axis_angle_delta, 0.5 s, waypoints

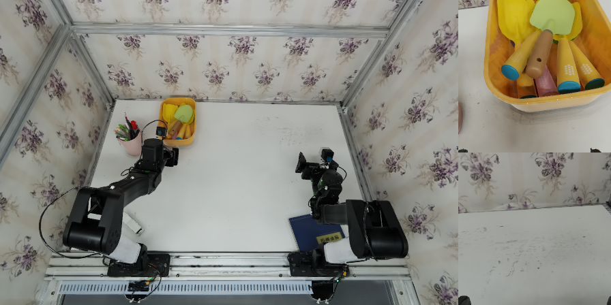R 370 -316 129, 98 -5 -19, -6 -100 -5, 89. L 417 258 106, 83 0 -56, -7 -99 -11, 75. Camera -94 24 940, 51 -2 -86, 0 -100 2

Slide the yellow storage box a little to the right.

left position: 10.9 -10.5 -0.8; rotation: 0.13 0.92 0.36 24.6; gripper: 4.7
